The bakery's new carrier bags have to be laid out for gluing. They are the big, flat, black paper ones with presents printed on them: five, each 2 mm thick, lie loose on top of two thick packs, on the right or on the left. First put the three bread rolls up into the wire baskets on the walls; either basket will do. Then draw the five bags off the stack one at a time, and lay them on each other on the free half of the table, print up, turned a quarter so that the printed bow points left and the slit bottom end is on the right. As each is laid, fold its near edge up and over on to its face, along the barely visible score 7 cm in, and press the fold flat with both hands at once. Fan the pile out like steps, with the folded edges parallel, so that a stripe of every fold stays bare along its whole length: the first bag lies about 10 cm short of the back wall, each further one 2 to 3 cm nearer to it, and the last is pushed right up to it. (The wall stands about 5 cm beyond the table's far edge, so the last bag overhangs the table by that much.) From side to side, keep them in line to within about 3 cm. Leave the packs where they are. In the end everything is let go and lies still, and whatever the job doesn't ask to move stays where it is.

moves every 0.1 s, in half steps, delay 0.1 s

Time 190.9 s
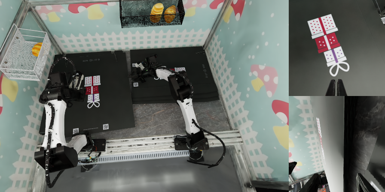C563 R477728406408538487538592504055 L417693360512584552598499478000

R478502495
R482502503
R484500507
R479500509
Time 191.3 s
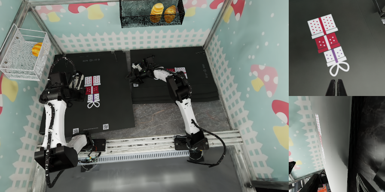C563 R474728403409538484538592503055 L417693360512584552598499478000

R476500506
R475498508
R481498511506504498500
R489498513506504498500
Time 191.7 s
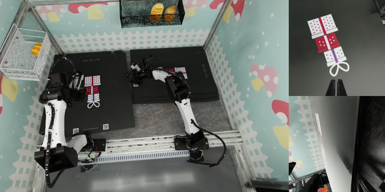C563 R472728402409538483538593502055 L417693360512584552598499478000

R493500516506504498500
R495502514506504496500
R495502514506504496500
R497502514506504496500
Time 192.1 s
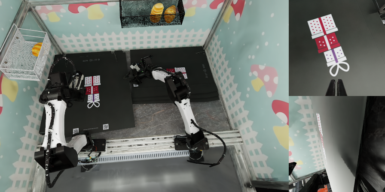C563 R471728403409537483537593502055 L417693360512584552598499478000

R497502512504504498500
R497502508
R498502504
hold
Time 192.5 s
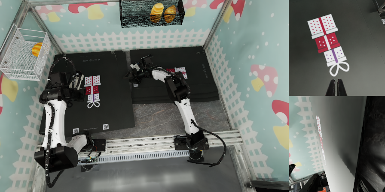C563 R471728404409539486538592504055 L417693360512584552598499478000

hold
hold
hold
R500498500500500500460
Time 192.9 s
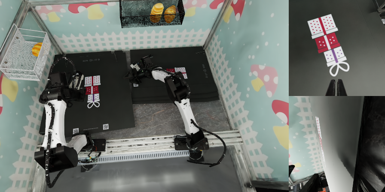C563 R471729404409539486539592504055 L417693360512584552598499478000

R500498500500500500460
R502494500500500500463
R502492500500498500483
R504490500500500500495
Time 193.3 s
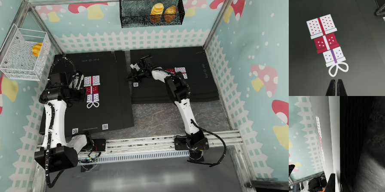C563 R470727405408537486537593505003 L417693360512584552598499478000

R510508497494504494500
R533500492497508488500
R553496487495512480500
R579488479496518472499
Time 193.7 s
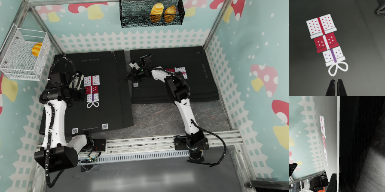C563 R470726404408537486537593506002 L417693360512584552598499478000

R598482476496524466499
R597480480496524468499
R601478480494526468499
R602476476494526468499
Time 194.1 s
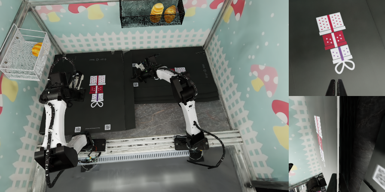C563 R480724401413548494548588503001 L417693360512584552598499478000

R592476472494522472499
R594470466494524474499
R597472460492526473499
R589476458492524475499
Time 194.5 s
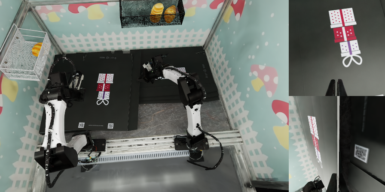C563 R493722399420559502559581497002 L417693360512584552598499478000

R591476458492524475499
R593478454490526475499
R587484451489526477499
R589482448489528477499
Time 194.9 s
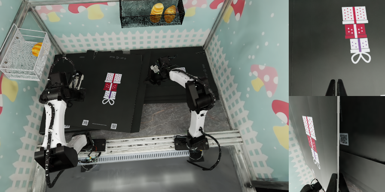C563 R506719393429569511568572489002 L417693360512584552598499478000

R590484444487528477499
R584488447487526479499
R588488445487528479499
R592492440485532479499
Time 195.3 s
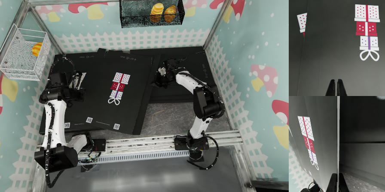C563 R515716388436575516573566481002 L417693360512584552598499478000

R586496441485530481499
R588494439483532479499
R590496440483534479499
R582500439481532479499
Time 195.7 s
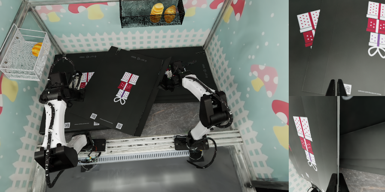C563 R526714382445581521575559470002 L417693360512584552598499478000

R586500435479536479499 L526502506502504500500
R588502433477540477499 L552502509502508498500
R574506443481534481499 L548502509502506498500
R568506446481532481499 L552502509504504498500
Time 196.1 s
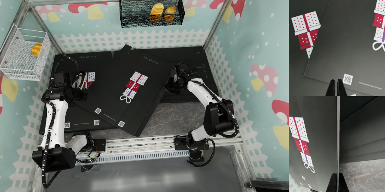C563 R536713376457587524574550455002 L423693361515584552596499473000

R561506450481530483499 L559502514506504498500
R565508448479532483499 L579504515506508498500
R555506455483526485499 L551500513506502498500
R551506457483528485499 L549500517506500496500
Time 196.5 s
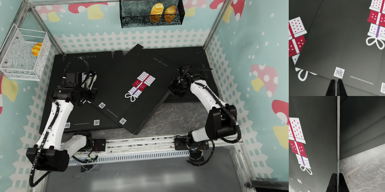C563 R543713372466591524571541443002 L434694362520583551594499465000

R551506457483528485499 L555502520506500496500
R557504456481532483499 L579504521506508496500
R548502463487526487499 L555502518504504498500
R546500467485526487499 L553500521506502498500
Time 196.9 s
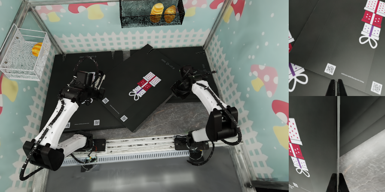C563 R548713368474594521566533433002 L445695363525582551591498459000

R546500471485528485499 L559498522508502499500
R552498471483532485499 L581496523508508497500
R543496479487526487499 L557492522508504497500
R543498487487528485499 L556486526510502495500
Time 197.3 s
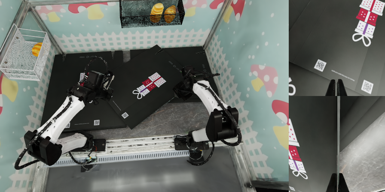C563 R552714366480596517560526424002 L456698364528582549588498453000

R543500491483528485499 L566478528512504493500
R547504493479532483499 L586478530514508493500
R543504491483526487499 L566476528512506493500
R543504493483528485499 L564470532514504493500
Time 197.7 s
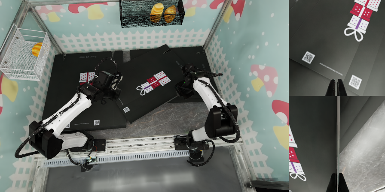C563 R556714368486598514552519417002 L466700366531582548585498448000

R542504499481528485499 L570468532515504491500
R544504509479532485499 L590470534515510491500
R540506501483526487499 L568474526512506493500
R538506502481528487499 L568474528512506493500
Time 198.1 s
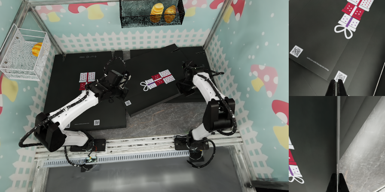C563 R559714371490599509543512411002 L477700368535581548582498443000

R537504510477528487499 L574470529515506491500
R539506524475532484499 L594472532515510491500
R537508510479526487499 L570474527513506491500
R536508502477526487499 L570474528513506491500
